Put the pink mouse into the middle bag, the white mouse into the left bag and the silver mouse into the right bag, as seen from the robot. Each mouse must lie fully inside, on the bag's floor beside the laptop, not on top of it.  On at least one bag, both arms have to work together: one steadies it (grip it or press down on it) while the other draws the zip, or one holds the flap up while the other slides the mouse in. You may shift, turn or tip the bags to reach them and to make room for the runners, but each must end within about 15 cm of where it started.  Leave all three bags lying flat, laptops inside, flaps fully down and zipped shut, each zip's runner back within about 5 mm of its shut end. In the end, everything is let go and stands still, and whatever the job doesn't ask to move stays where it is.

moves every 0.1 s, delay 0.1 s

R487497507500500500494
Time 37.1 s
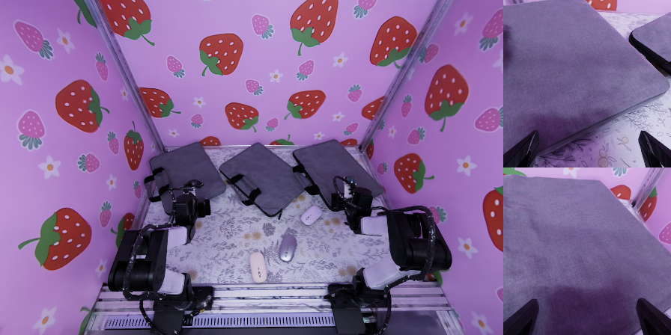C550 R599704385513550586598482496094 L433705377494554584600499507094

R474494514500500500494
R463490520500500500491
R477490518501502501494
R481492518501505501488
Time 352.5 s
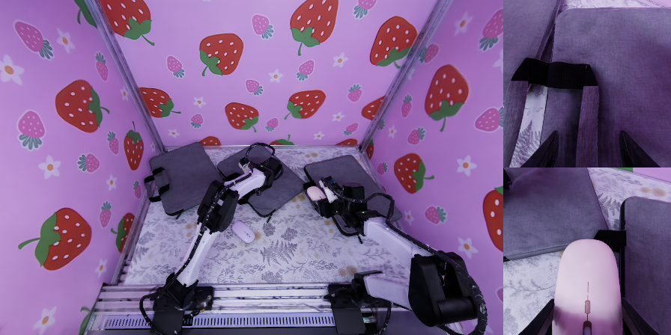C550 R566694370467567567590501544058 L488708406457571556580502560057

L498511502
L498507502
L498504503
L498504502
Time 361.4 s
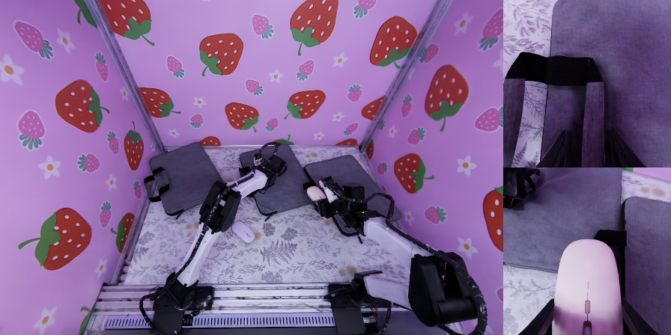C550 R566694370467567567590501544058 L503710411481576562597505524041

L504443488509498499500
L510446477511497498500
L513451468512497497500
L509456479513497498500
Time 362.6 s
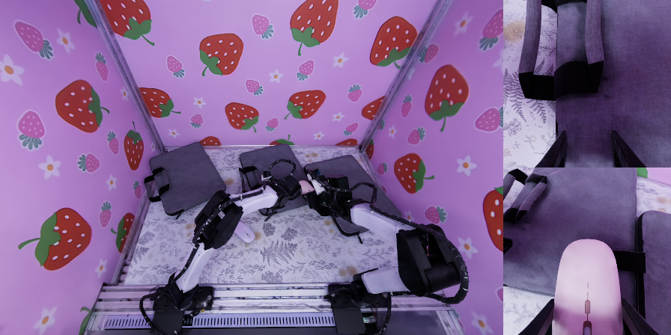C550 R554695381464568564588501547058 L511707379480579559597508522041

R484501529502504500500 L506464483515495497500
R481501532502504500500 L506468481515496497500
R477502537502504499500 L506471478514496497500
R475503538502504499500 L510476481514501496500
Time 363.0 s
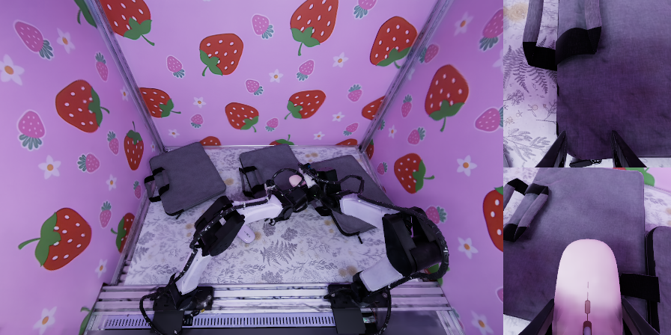C550 R546696390464567565588501547058 L514708368480578559597508521041

R476504537501504499500 L511479489514505495500
R477505536501504499500 L510481497514507494500
R477507536500504499500 L515482502515510493494
R477510533499504499500 L521483503515512492494
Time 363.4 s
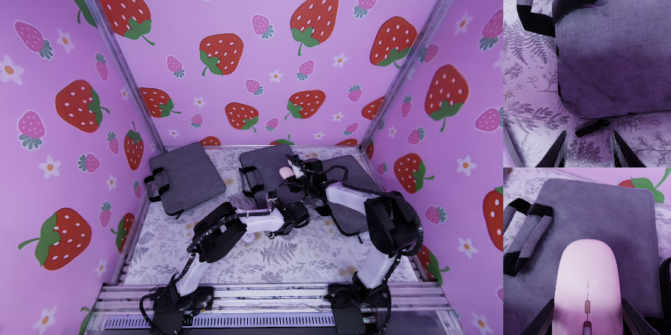C550 R537695402463565566588501548058 L513714360483578560599511513039

R479512530498504498500 L524482503514512492494
R487513519498504498500 L524477507514509491500
R491514515497504497500 L521470512513505491500
R493515513497504497500 L517467514512502491500
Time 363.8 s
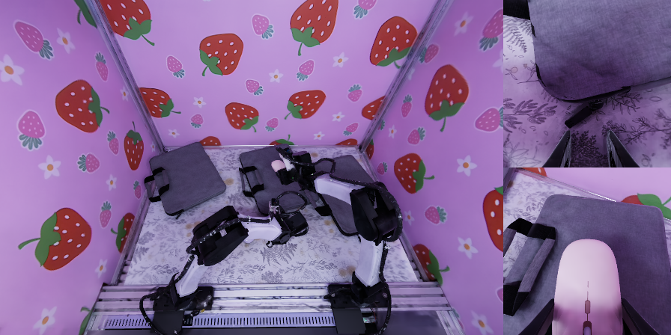C550 R530695409463564567588501547058 L516718356491577563599510503033

R492514516497503497500 L514466514512500492500
R493514513497503497500 L512466513511500492500
R495515510497503497500 L511466513511499493500
R496515507497503497500 L510467513511499493500
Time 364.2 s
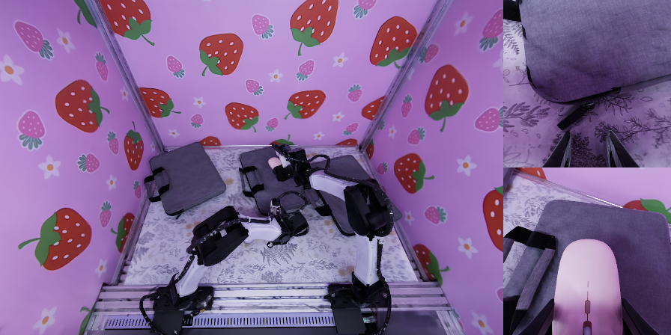C550 R526695414463564567588501547058 L517717357493577564600508502033

R497515507497503498500 L509470512510499494500
R497515507497503498500 L506478510509499496500
R497515507497503498500 L502488507506499499500
R497515506497503497500 L500495504503499500500
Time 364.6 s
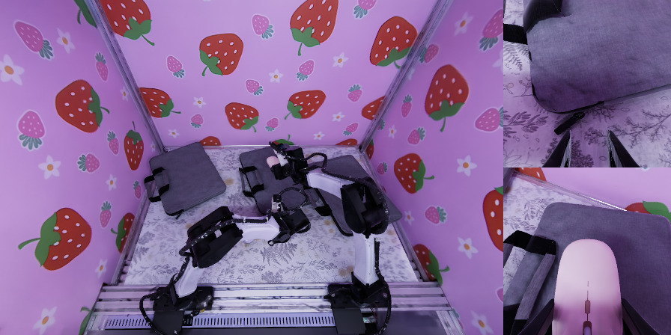C550 R524695417463565567588501547058 L520710360497572569600501502033

R499515504498503497500 L499498502
R501514502498503497500
R503515501498503497500
R503514501497503497500
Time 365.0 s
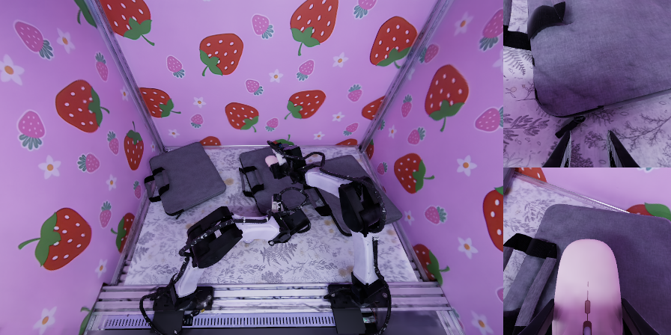C550 R523695417463565567588501547058 L519710360497571570600502503033

R503514501497503498500
R503514501498503498500
R503513500498503498500
R502509500
R501504500
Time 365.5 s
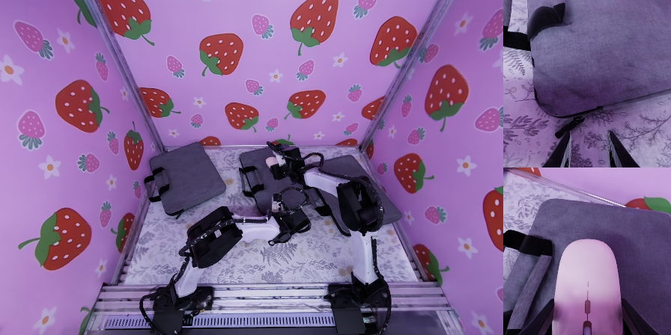C550 R524698418466567566589500545058 L520710360497571571600502503033

hold
hold
hold
hold
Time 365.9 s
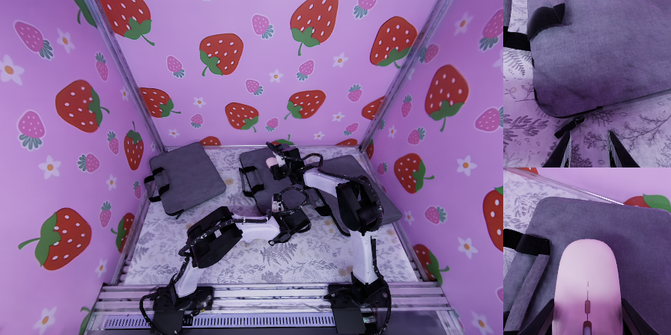C550 R524699418467567567590500544058 L519710360497571571600502503033

R501509499 L495503498
R502518499 L490505496
R504527499 L490512497
R505532499 L492518498
R504525500 L497517499
R502515501 L498520500
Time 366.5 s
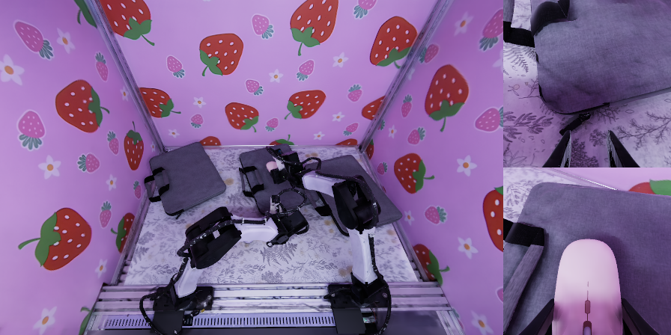C550 R525708416468569565590500544058 L518711359497571571600501503033

R500507503503500501500 L497524500
R500503503503500502500 L496525499
R501506502 L495526499498500503500
R502510501 L494527499498500504500
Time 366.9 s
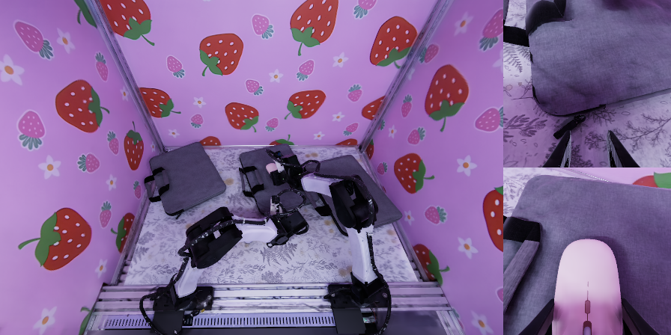C550 R525709417467568566590500544058 L519712360499570572600498503033

R502512500 L493527499498500504500
R502514499 L492528498498500504500
R502513499 L492527498498500504500
R502514499 L492527498498500504500
